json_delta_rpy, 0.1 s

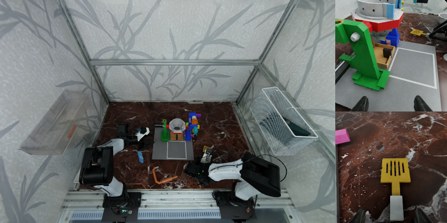R 217 -178 31, 77 -31 -55, -38 -92 -2, 57. L 315 159 116, 25 -91 -33, -96 -27 0, 51. Camera -111 61 894, 64 -1 -77, -1 -100 0

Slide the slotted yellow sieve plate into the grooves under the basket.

{"right": {"position": {"x": 2.0, "y": -1.2, "z": -1.4}, "rotation": {"roll": 0.1, "pitch": -0.1, "yaw": 0.1}}}
